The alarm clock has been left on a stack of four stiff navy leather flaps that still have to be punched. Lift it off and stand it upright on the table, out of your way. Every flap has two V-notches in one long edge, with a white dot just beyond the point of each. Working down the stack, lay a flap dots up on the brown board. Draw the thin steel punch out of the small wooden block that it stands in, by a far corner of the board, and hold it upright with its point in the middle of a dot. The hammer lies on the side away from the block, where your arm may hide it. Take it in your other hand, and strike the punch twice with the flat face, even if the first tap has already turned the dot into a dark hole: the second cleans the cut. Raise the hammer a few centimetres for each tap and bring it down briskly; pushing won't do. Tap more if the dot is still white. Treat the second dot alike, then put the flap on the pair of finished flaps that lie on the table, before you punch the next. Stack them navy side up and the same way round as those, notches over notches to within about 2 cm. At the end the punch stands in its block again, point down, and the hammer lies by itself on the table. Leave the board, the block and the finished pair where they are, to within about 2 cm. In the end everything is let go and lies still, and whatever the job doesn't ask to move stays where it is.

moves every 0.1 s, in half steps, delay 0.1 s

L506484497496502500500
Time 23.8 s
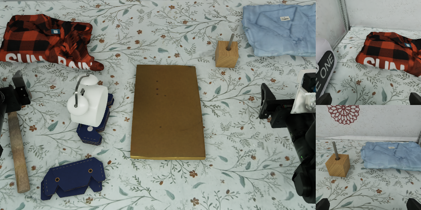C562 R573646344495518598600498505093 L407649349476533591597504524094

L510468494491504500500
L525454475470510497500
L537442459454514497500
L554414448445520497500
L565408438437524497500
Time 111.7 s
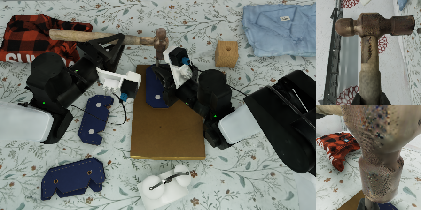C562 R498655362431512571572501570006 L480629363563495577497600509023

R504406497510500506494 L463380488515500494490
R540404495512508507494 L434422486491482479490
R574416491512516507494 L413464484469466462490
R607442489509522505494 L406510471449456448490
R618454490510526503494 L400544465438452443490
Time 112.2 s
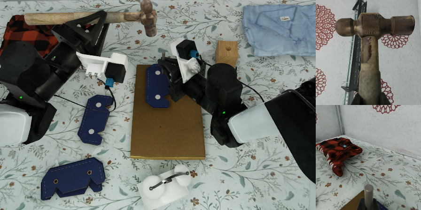C562 R504647361433512574574501567006 L472611360557485581508599512023

R618452490511526504494 L399562464435448441490
R614444488514526503494 L401564461435446441490
R603436491518524505494 L402562454436446442490
R592434492519522506494 L407560448436448442490
R565452495516516504494 L412558444438450443490
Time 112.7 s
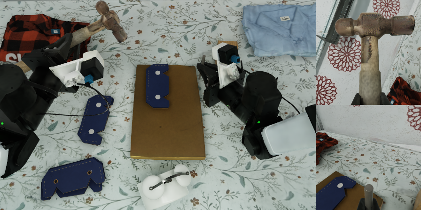C562 R527648359447517583585502553006 L455620352528505596540590484023

R546472496511512501494 L413562442438450443490
R524472498511506501494 L414564441438450443490
R513466498512504502494 L415564439437450444490
R505464498514502503494 L411554441440448444490
R504462497514502503494 L411536446446446445490
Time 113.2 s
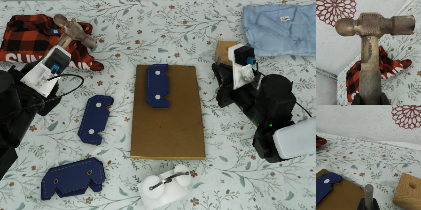C562 R535649359453518586588502548007 L441628342507533594573562473023

R504462497514502503494 L419538452452448443490
R505462498514502503494 L428550460452450443490
R505464498512502502494 L438586459449454444490
R503468499511500501494 L449616456444456444490
R500476500509500500494 L457642458446460449490
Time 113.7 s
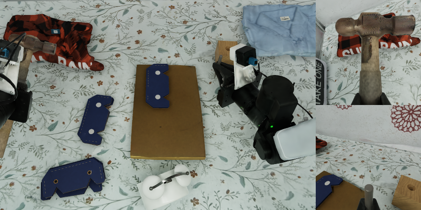C562 R535646359453514587588502547007 L426637336493559580596527489023

R500490500 L461654460447462455490
L474628469463474468490
R500506500 L488602477478484478490
R500508500 L501568487491494488490
R500506500 L505550496499500493490
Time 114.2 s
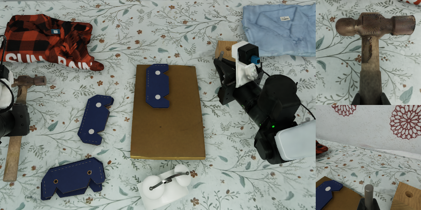C562 R535643359453511587588500547007 L419662330493581559600504506023

R500506500 L500540496
R500506500 L498540487498502499490
R500506500 L499530486
R500506500 L498520487
R500506500 L500514488
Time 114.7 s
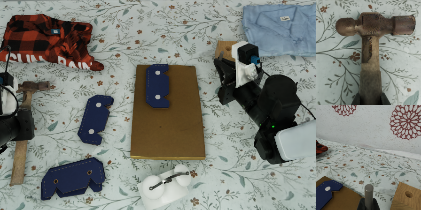C562 R535643359453511588588500547007 L419667330495580560600501507023

R500506500 L499512486
R500506500 L500516484493502501490
R500506500 L498516483492502502490
R500506500 L498516483493502501490
R500504500 L499514486493502501490
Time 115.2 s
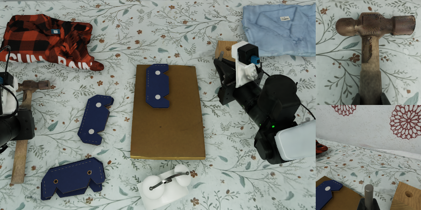C562 R535643359453511588588500547007 L419667330495580560600501507023

R500504500 L500510488495502502490
L501506494
L501504494
L501504494
L501504494
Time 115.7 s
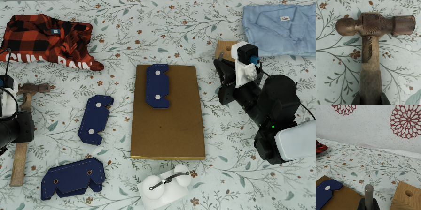C562 R535644359453511587588500547007 L419668329495581559600501507023

L502502497
hold
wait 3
L499478506504498500490
L499456513509498500490
L504434514510500503490
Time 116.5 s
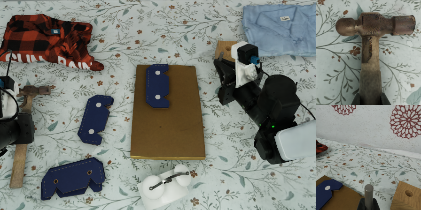C562 R535644359453511587588500547007 L419669328495582557600502506023

L508410518514502503490
L517368528530516524490
L522340531543528542490
L531328526550540553490
L534322526555542558490
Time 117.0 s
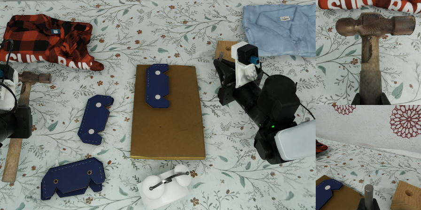C562 R535644359453512587588500547007 L423653329494574567599512496023

L537340528558542560490
L543356531561542559490
R492498498 L549372536569540557490
R483498497502496501494 L553380541576540556490
R458496493502492501494 L558398539577540554490
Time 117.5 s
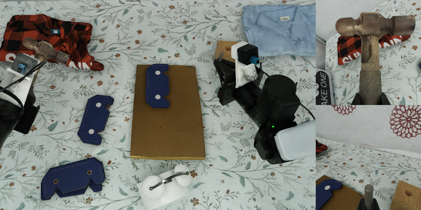C562 R535644359453512588588500547007 L432633333498549587583549474023

R432494487503486502494 L564402538576542552490
R402492482505480503494 L569396536580544549490
R390490480505476503494 L575392530579548547490
R385488480507476504494 L580390524579552547490
R385488477507476504494 L584390517580554545490
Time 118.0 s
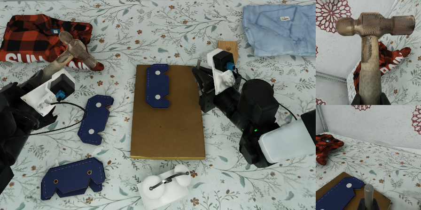C562 R520647354443514581582500558007 L443630338513525596551581472023

R389492477507478504494 L588386515583556544490
R392494476506478506494 L587386512583558544490
R426504484506486506494 L584392510580558542490
R459514491506492506494 L579396510576556540490
R487516499504498505494 L564394513571546533490
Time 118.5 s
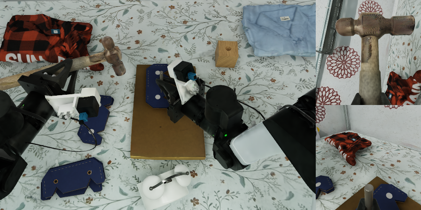C562 R500651348431514571572500570007 L457626342544506590514598486023

R495514502503500504494 L554394514566540525490
R496496503504500505494 L537410507553530516490
R496486503506500506494 L526434503540522511490
R495488502504500505494 L515448497529514502490
R495488502504500505494 L510454499522508498490
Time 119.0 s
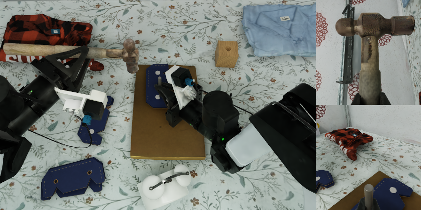C562 R499655348431514571572500570007 L465619344561495579497600508023

R495488502 L505454503517504494490
R495488502 L503452504516502493490
R495488502 L500454504516502493490
R495490502 L500454504516502493490
R496494500 L500458504513502493490
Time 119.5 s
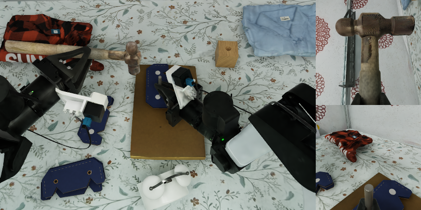C562 R499654348431513571572499570007 L466618344563494577496599512023

R496496500 L500468504508500493490
R497496501 L499484502503500495490
hold
L500504500
L499506502
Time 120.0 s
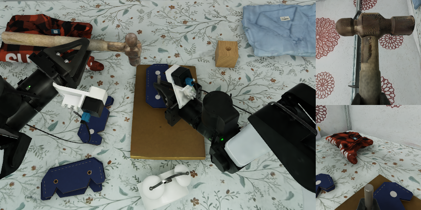C562 R499654348431512571572500570007 L466613344564487576498598518023

L499506502
L499506502
L499506502
L497506501
L499506502
L499506502
L499506502
L499506502
L499506502
L499506502
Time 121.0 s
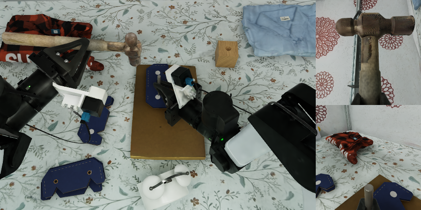C562 R499654348431512571572500570007 L466613344564487576499598517023

L497504501
hold
hold
hold
hold
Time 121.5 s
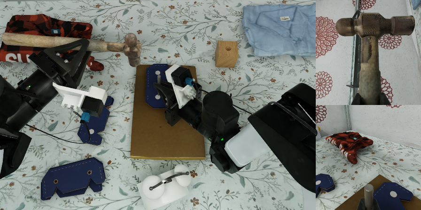C562 R499654348431512571572500570007 L466613345564488576499599516023

hold
R498502499 L505498503503498499490
R497504498 L510494506
R497504498 L527494513505496498490
R497504498 L542488519510496499490
R497504498 L562492516513500498490
R498504499 L568490513515502497490
R498504499 L555502508514500499490
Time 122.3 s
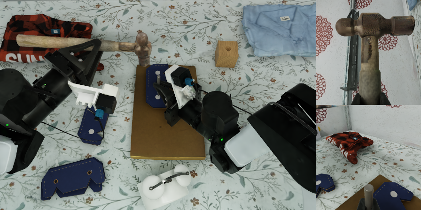C562 R499654348431512571572500570007 L472618348563491577498599513023

R500504500 L542510503513500498490
L525506500512500500490
L517500498513500498490
L512484495514500499490
L511472492517502498490
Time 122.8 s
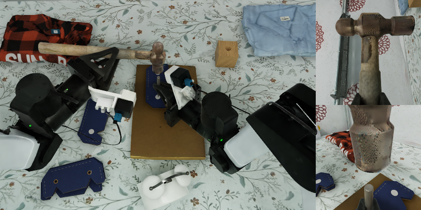C562 R499654348431512571572500570007 L478626350563495578497599510023

L509470491517504498490
L509470491515504497490
L509472491515504497490
L509474491514504499490
L509478491513504498490
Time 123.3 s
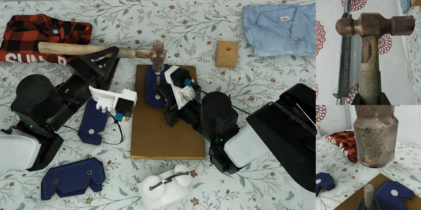C562 R499654348431512571572500570007 L479625350562492578497599512023

L508484493507504499490
L507492495
L504498497
hold
hold
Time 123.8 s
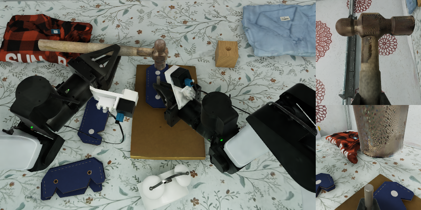C562 R499654348431512571572500570007 L480622349563488577498599517023

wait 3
R502536497489500491494 L503498499
R505572491478500486494 L504498497
R505570491478500486494
R505560491482500488494
R507560488480500487494 L497590498473498512490
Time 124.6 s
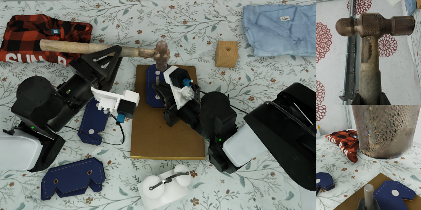C562 R498655349431513571572500570007 L480622348564488576498599517023

R509560489480502487494 L495682497445498524490
R508556490482502488494 L493668492448498524490
R508554490482500488494 L486632483457498520490
R506550490484500489494 L489488483502498501490
R506546490484500489494 L493398487529498489490
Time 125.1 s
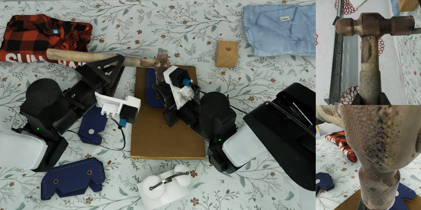C562 R498655349431512571572500569007 L481632349564497577495600508023

R506544490485500489494 L493386487533500486490
R505542491485500489494 L494386485533500486490
R505538491487500490494 L495536493490500506490
R505536491487500490494 L497688498444500526490
R505532491489500491494 L496692495441500527490
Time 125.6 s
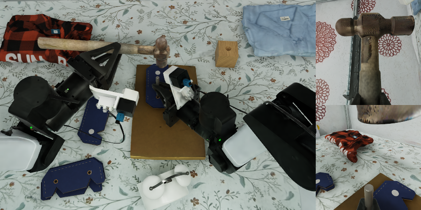C562 R498655349431512571572500569007 L480621348564487576499598518023

R505530491489500491494 L489656487451498523490
R504514493495500497494 L490500485496498503490
R503500495500500500494 L495420493523498492490
R503480495 L494400494525498491490
R501462494503498502494 L495388497526500490490
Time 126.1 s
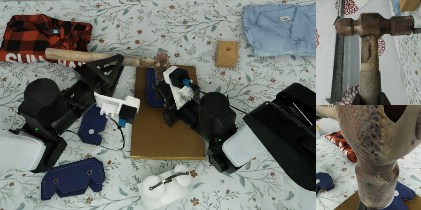C562 R498655349431512572572500569007 L480629349564496577495599510023

R500444496 L491388500521500491490
R500426496502498501494 L487402502513500493490
R498438524 L491460541500502500490
R495462554500496500494 L495514579489502503490
R497486592500498500494 L491546614485498506490
